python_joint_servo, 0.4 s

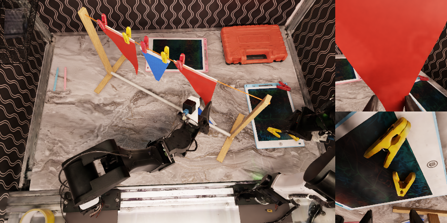R joints -40 88 57 -59 -22 78, 232 -418 72, 22 29 -93, -87 49 -6, 42. L joints -66 108 46 63 -32 -16, 286 -101 188, 84 -54 2, -53 -80 28, 32. Camera -7 29 866, 37 -1 -93, -4 -100 -1
right.servo_j([-0.694, 1.541, 0.995, -1.028, -0.381, 1.365])
right.gripper.move(0.042)
left.servo_j([-1.145, 1.879, 0.808, 1.097, -0.563, -0.273])
left.gripper.move(0.032)

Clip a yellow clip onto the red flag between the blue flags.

right.servo_j([-0.699, 1.551, 0.997, -1.073, -0.357, 1.370])
left.gripper.move(0.026)
